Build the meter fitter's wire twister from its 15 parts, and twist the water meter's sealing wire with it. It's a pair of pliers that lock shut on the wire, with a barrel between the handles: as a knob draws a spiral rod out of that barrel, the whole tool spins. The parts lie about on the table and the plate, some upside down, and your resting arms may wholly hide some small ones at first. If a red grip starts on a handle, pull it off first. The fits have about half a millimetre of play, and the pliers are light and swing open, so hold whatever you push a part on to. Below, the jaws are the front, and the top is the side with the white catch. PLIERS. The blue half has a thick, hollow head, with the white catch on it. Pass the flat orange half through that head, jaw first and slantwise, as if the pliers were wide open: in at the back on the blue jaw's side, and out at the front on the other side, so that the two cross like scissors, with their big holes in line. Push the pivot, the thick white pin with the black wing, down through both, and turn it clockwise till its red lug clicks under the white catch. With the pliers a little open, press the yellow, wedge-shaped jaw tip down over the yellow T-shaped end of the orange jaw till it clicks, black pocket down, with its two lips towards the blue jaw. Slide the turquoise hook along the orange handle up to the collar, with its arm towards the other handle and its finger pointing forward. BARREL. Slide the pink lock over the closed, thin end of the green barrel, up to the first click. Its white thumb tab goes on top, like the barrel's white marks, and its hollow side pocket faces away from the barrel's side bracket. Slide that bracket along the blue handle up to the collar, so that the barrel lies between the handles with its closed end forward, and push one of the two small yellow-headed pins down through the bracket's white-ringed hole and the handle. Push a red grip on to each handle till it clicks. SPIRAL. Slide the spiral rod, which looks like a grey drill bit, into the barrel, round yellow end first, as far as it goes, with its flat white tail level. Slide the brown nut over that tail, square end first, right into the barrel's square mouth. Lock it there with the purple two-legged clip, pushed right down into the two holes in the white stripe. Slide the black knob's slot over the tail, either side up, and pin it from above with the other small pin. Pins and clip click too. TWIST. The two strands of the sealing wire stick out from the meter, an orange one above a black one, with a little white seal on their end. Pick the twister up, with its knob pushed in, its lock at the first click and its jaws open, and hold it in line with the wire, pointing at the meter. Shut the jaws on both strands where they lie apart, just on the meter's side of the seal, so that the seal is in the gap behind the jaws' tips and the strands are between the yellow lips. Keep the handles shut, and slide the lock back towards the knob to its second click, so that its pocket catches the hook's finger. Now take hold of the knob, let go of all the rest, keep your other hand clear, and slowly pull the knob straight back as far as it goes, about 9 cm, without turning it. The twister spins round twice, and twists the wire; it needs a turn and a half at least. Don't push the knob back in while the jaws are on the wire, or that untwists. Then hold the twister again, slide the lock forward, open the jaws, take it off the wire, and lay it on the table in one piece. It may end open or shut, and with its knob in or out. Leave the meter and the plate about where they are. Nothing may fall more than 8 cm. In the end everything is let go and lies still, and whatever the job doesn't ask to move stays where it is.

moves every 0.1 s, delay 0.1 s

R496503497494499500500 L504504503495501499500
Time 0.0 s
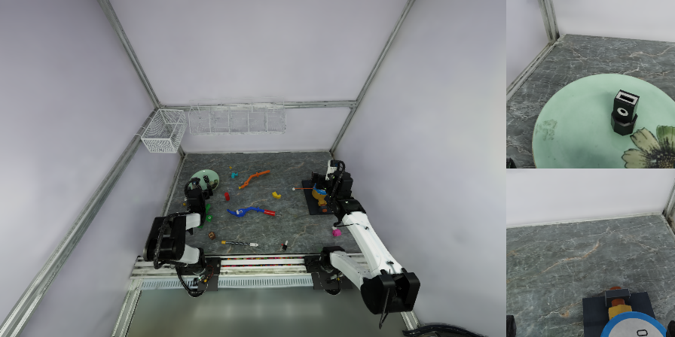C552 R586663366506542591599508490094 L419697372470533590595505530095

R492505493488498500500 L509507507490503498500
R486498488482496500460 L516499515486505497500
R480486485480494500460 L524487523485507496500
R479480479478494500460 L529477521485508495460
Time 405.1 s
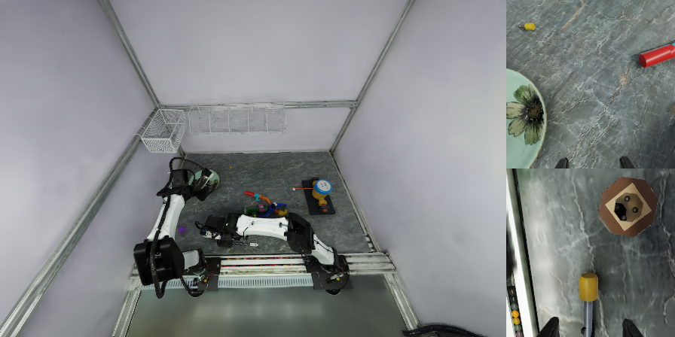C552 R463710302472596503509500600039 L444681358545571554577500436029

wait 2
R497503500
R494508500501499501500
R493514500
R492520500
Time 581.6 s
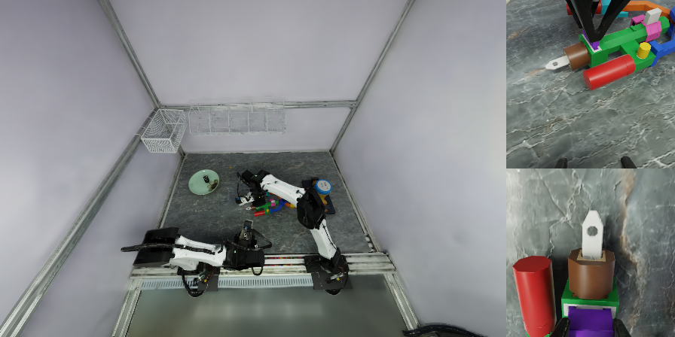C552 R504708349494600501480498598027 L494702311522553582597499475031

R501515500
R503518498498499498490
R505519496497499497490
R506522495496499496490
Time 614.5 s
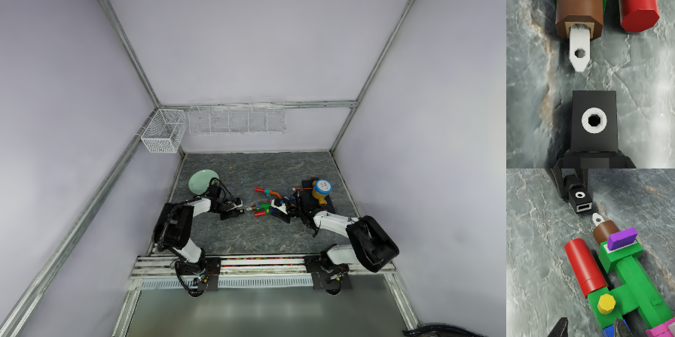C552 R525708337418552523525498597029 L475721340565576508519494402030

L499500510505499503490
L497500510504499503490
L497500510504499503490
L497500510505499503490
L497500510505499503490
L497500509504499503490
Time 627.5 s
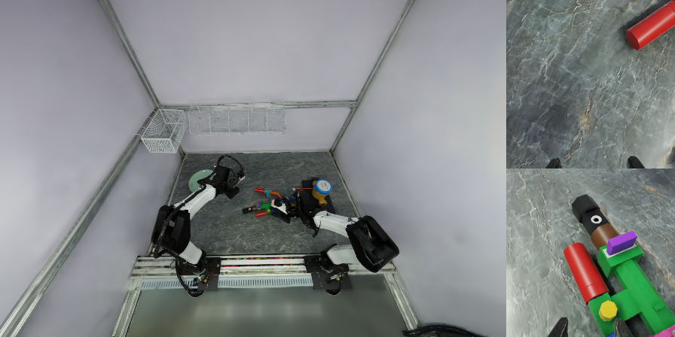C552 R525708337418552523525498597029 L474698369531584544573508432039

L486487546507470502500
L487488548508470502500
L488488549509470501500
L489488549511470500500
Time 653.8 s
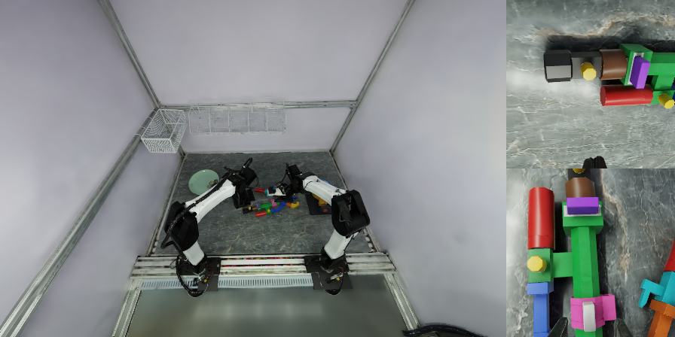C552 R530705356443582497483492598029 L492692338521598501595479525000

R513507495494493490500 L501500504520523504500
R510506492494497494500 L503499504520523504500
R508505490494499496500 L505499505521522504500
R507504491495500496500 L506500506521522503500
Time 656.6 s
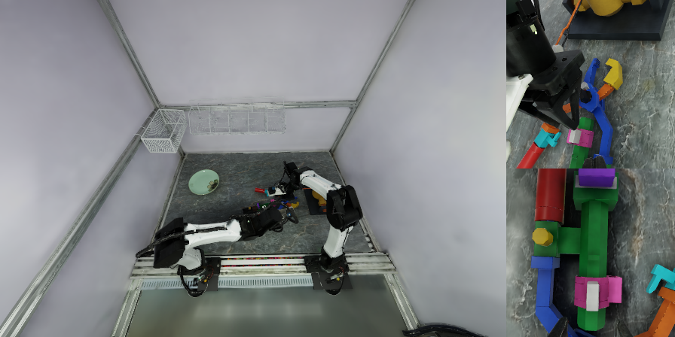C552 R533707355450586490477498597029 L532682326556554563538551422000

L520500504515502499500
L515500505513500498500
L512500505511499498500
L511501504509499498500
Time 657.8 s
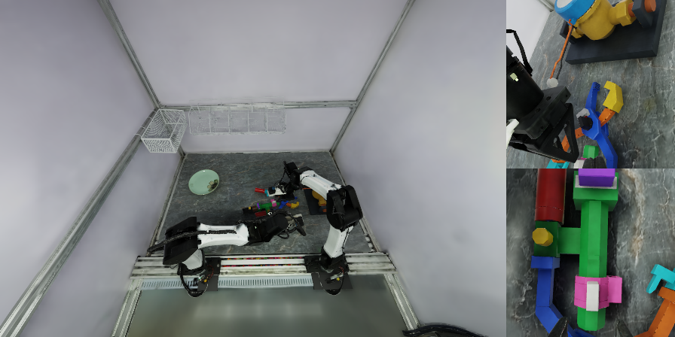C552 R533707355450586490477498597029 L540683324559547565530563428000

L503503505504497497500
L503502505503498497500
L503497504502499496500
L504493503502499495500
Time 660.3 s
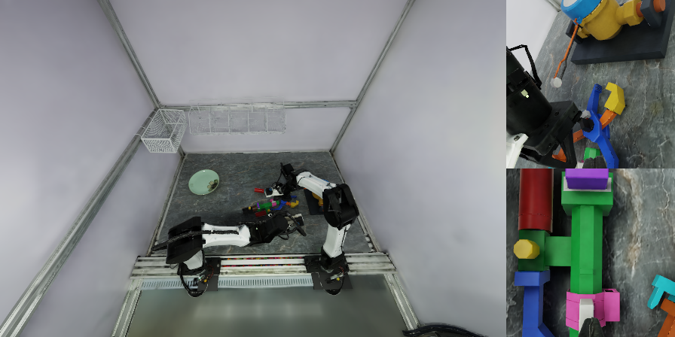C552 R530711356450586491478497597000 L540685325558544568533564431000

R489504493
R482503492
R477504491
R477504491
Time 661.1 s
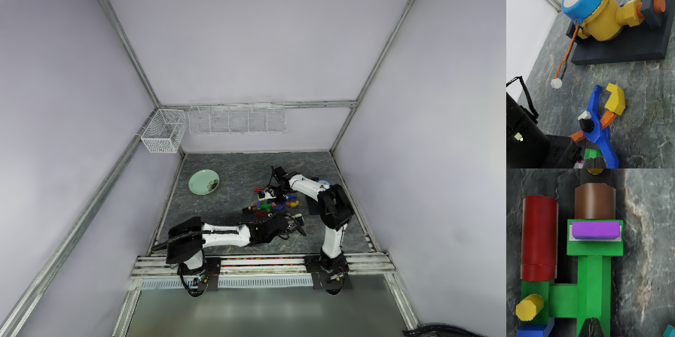C552 R520713352452587490478499597000 L540684325559544568533564431000

R489498500500500500500
R492498502
R495496504501500501520
R496494505502500502520
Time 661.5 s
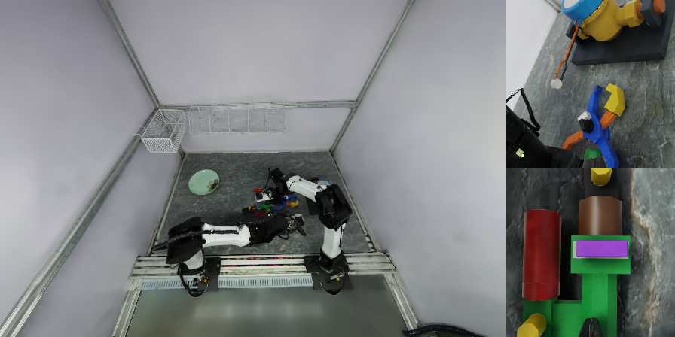C552 R518714351453588489477501597005 L540684325559544568533564431000

R493491505501500507514
R490490505501499512500
R490490504500499513500
R490491500497498519500
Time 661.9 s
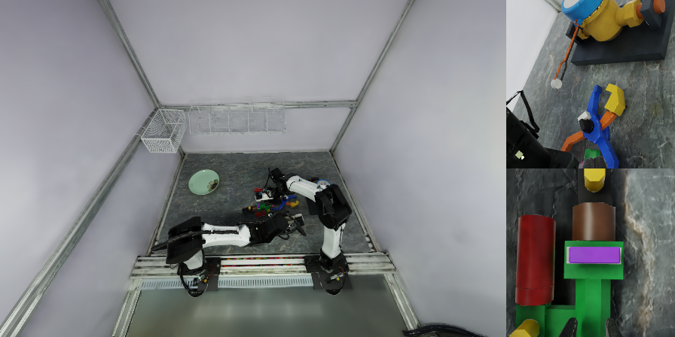C552 R516714352449586489477498597018 L540684325559544568533564431000

R492490500496499524500
R495492500495499522500
R496492500496499519500
R494489501498498515500
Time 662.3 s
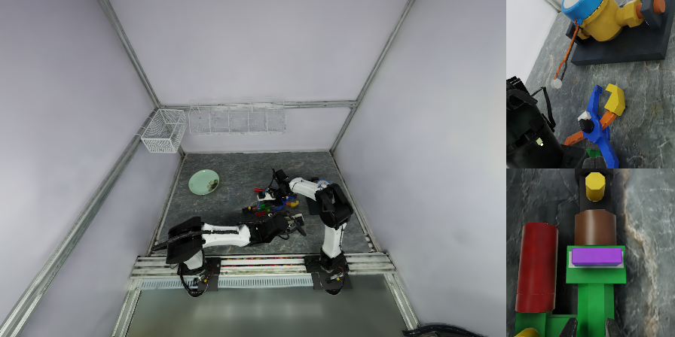C552 R516715352437577487479500598018 L540684325559544568533564431000

R494491499499498511500
R496492499499499508500
R497493499499499506500
R498493499499499505500
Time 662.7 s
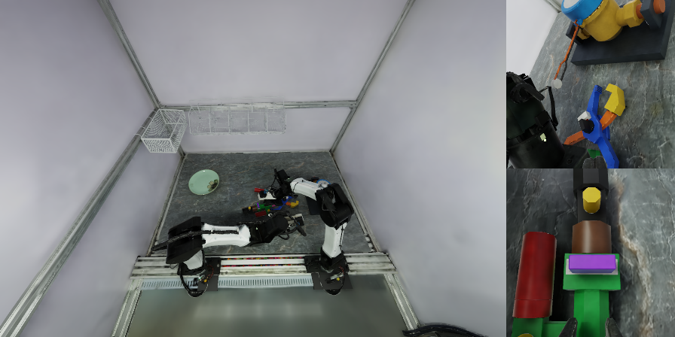C552 R515714351434574486478499598018 L540684325559544568533564431000

R498493499499499505500
R498494500499499504500
R499495500500499503500
R499497500
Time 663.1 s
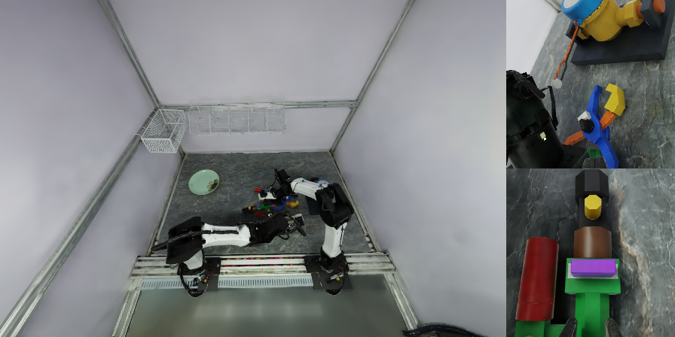C552 R515713351431571485477499597018 L540684325559544568533564431000

R499498500
hold
hold
hold
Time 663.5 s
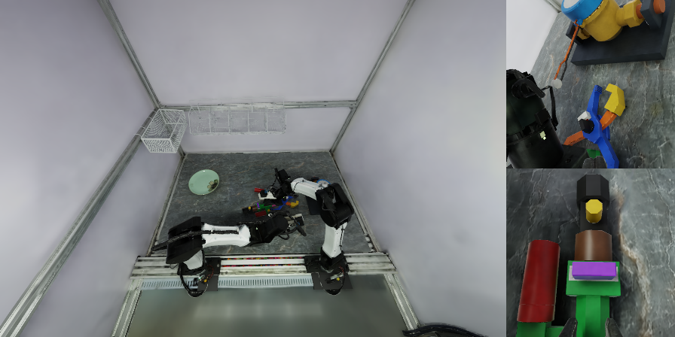C552 R515713351431570484477499597018 L540684325559544568533564431000

R498501501500500500510
R497504502501500501510
R494507501500499501505
R492511500
R491512498
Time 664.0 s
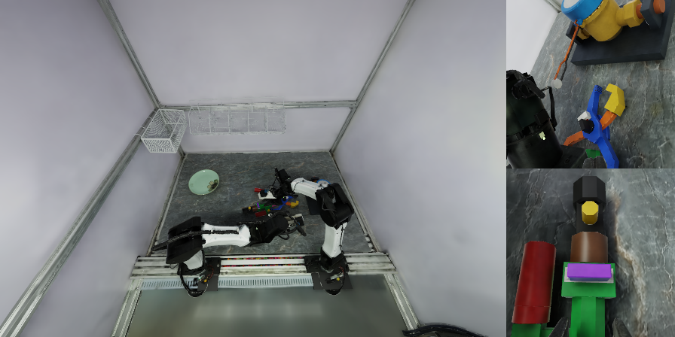C552 R514714352430570485477498597028 L540684325559544568533564431000

R490510499
R485506496
R482505495
R478504494
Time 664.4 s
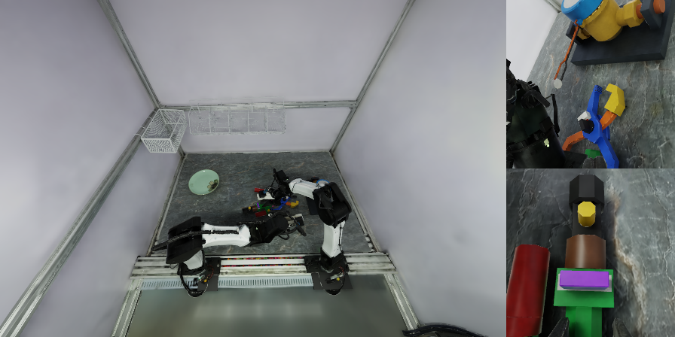C552 R511715351429569485476497597028 L540684325559544568533564431000

R475504495
R473504495
R470504495
R473505496
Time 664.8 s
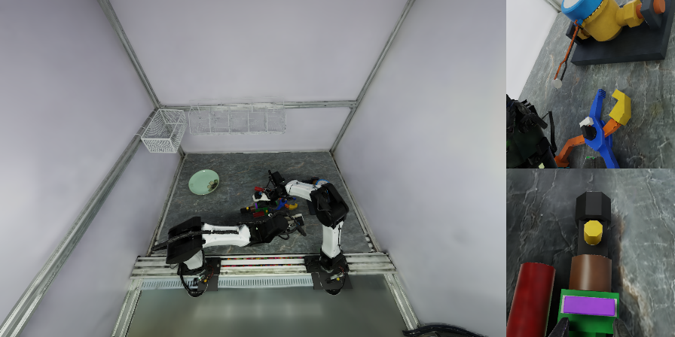C552 R504715349429568483475498597028 L540684325559544568533564431000

R478506498
R486506501501502497500
R491506503501502497500
R498504504501501497500
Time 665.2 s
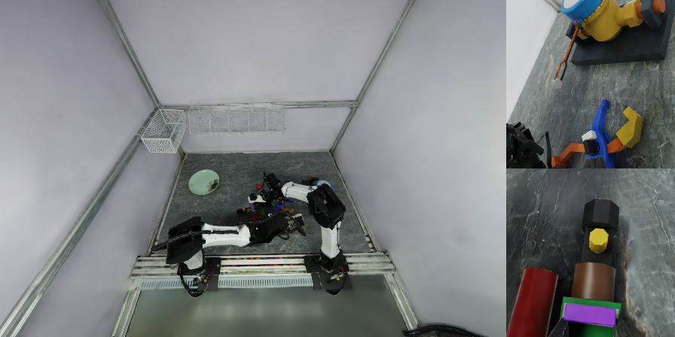C552 R500715347428568482475499597028 L540684325559544568533564431000

R503501503501500497500
R511496505501500497500
R519492506501500497500
R527491507
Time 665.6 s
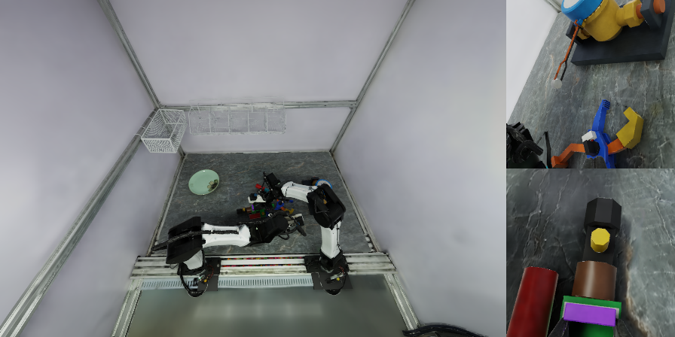C552 R502715347429568481474500597028 L540684325559544568533564431000

R531489509
R523487506
R518485504503498501500
R514485502503498501500
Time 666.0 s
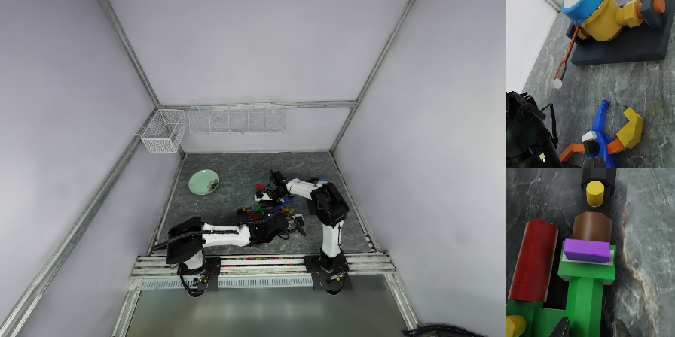C552 R511715350431570482476502597028 L540684325559544568533564431000

R513485502503498501500
R513485503
R510486503
R508486503
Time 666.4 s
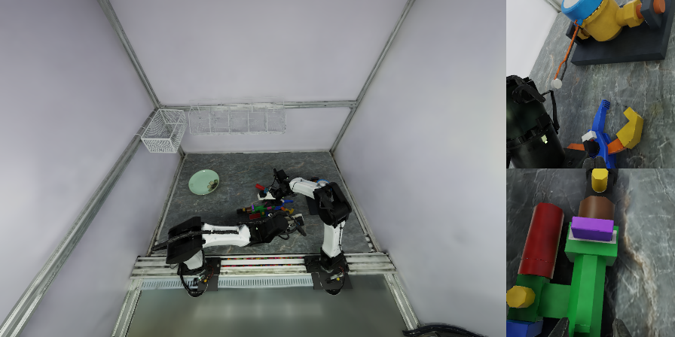C552 R515714351431570481475501597028 L540684325559544568533564431000

R507486504502500501500
R507486505
R506485506503501502500
R503485506503501502500
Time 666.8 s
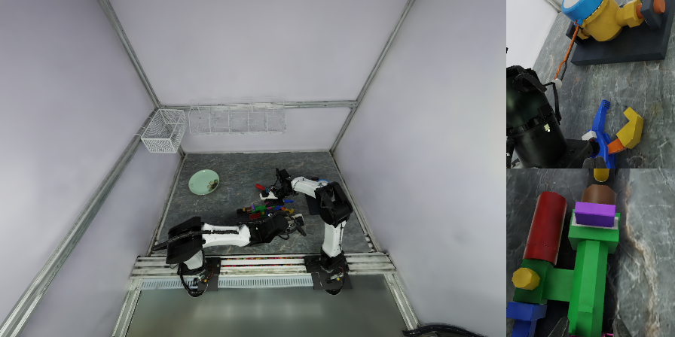C552 R517714351431570481475502597028 L540684325559544568533564431000

R501485504503500502500
R499486502
R499487502
R499487503
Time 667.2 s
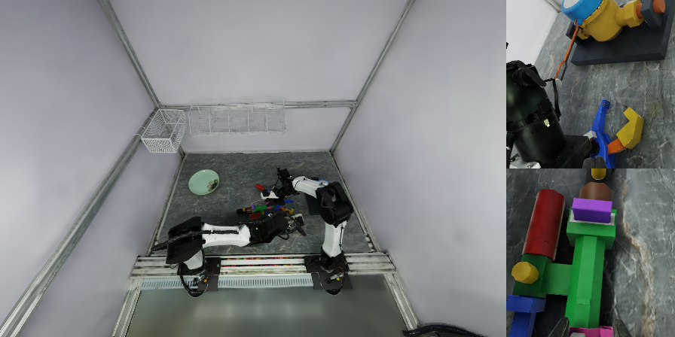C552 R518714352431570482475501597028 L540684325559544568533564431000

R499487503
R499488503
R499492502
R500497500
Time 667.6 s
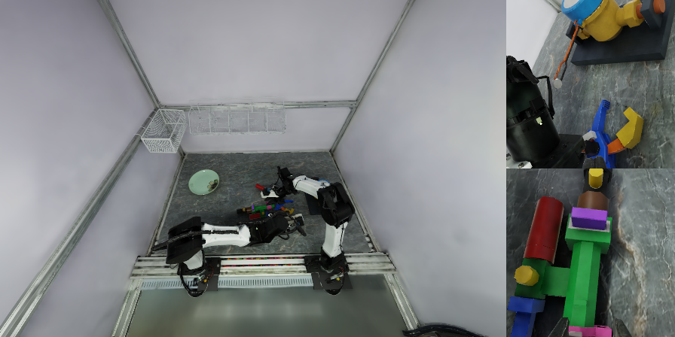C552 R517710352430569483475498597028 L540684325559544568533564431000

hold
hold
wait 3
R502502500500503500495
R504503500501505500495
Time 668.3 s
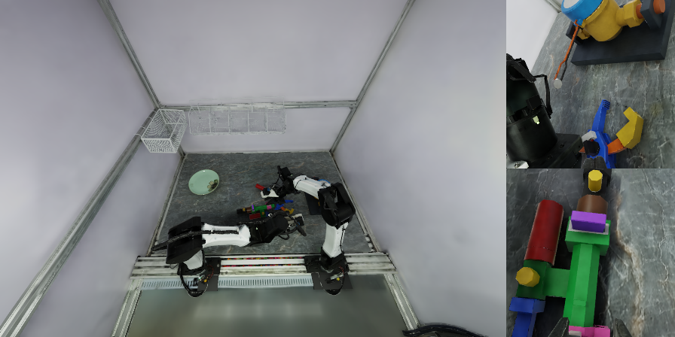C552 R517710352430569483475498597026 L540684325559544568533564431000

R506505498500506500500
R507506496500506500500
R506508496500506499500
R504507497500505499500
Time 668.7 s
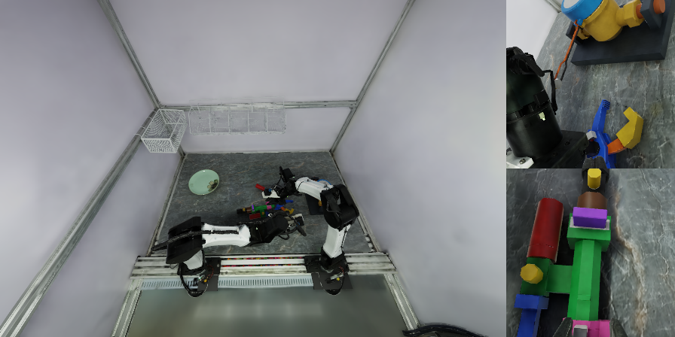C552 R519710351429569487480498598024 L540684325559544568533564431000

R503508499500503499500
R502508500
R503509499
R503509498
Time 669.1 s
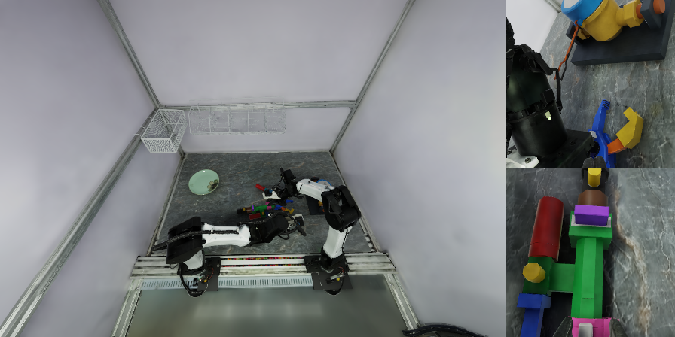C552 R520711351428568488481497598024 L540684325559544568533564431000

R503508499
R502507499
R502507499
R502506499
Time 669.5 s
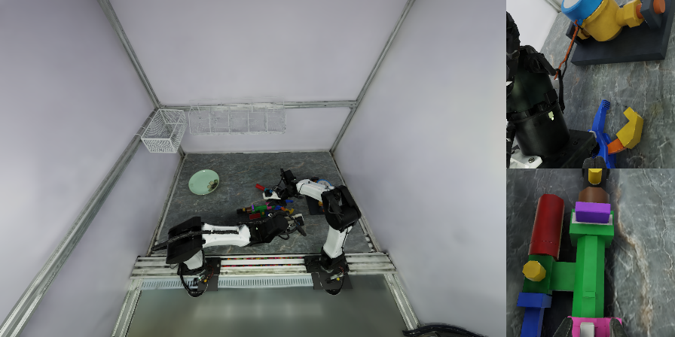C552 R520712350428568488482498598024 L540684325559544568533564431000

R501504500
R501503501
R501502501
R501502500
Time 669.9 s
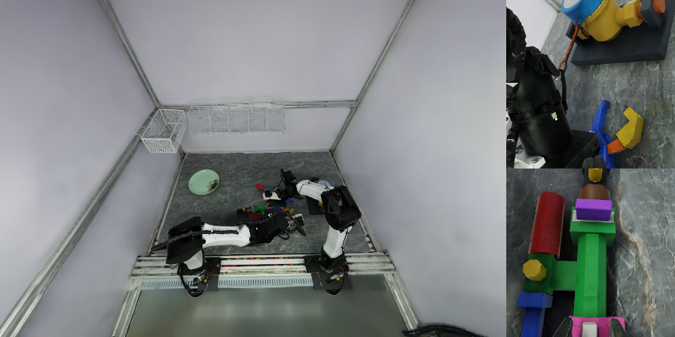C552 R520712350428568489482498598024 L540684325559544568533564431000

R501502500
hold
hold
hold
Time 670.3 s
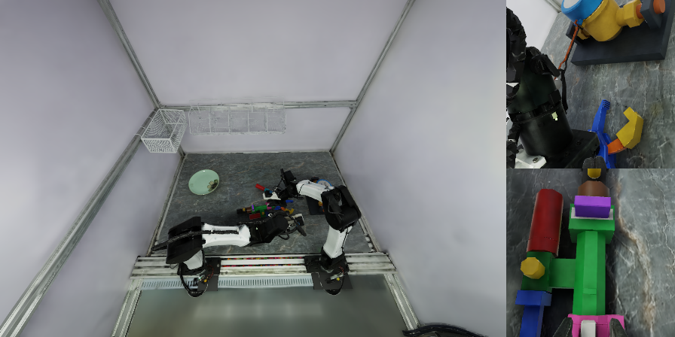C552 R520712351429569489483498598024 L540684325559544568533564431000

R500501499499500500476
R500501499499500500476
R500500499499500500492
R500500499499500500492
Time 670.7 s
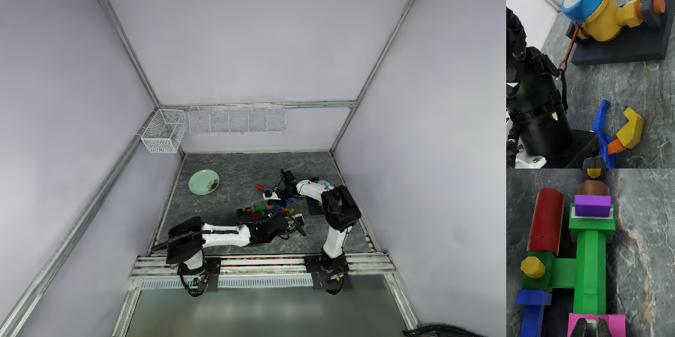C552 R520712351429569489483498598008 L540684325559544568533564431000

R500501499499500500492
R499499504500504500492
R498498507500507500492
R498498507501507500492
R497498510502509501492
R497497513502511501492
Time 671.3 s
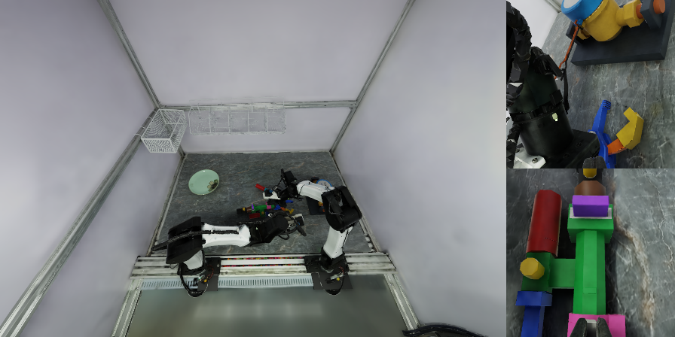C552 R520712351428569491489500599008 L540684325559544568533564431000

R497497515503513500492
R497497517503515500492
R497497518504516499492
R498498515504514499492
